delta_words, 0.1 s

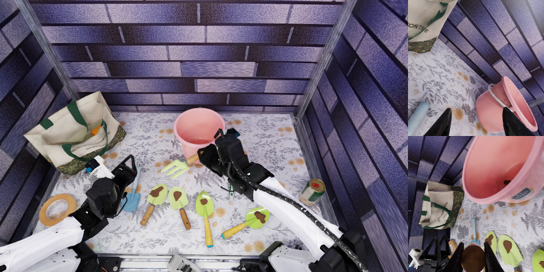R -5 634 447, -52 51 68, 64 77 -9, 22. L -280 689 448, 6 13 99, 68 -73 6, 59. Camera 881, 0 77 64, 100 0 0

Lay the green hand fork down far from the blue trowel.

R right 26 down 24 near 25 tipnear 10 ccw 9 tipright 12 close 22 L left 9 down 12 away 1 tipnear 6 cw 1 tipleft 15 open 1
